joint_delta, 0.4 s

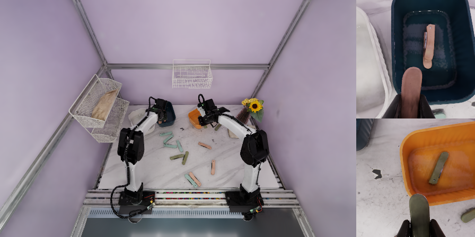R joints 25 113 98 -45 2 0, 455 -98 142, 47 19 -86, 41 -91 2, 22. L joints -16 115 95 -37 -16 -21, 504 209 130, 58 12 -81, 19 -98 -1, 22. Camera -120 68 885, 63 0 -78, 0 -100 0

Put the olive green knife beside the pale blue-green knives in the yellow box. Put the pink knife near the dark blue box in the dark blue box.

R432779905397422395478 L518814877483543569478
